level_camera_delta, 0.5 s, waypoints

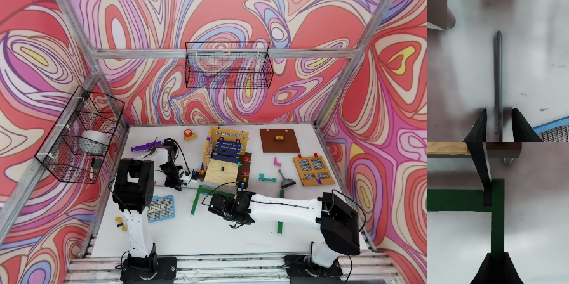R 92 819 303, 8 92 38, 98 1 -21, 14. L -164 890 454, 22 97 -10, -7 -9 -99, 26. Camera 905, 0 77 63, 100 1 0

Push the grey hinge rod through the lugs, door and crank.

R500500500500500500486 L502501499500500499474
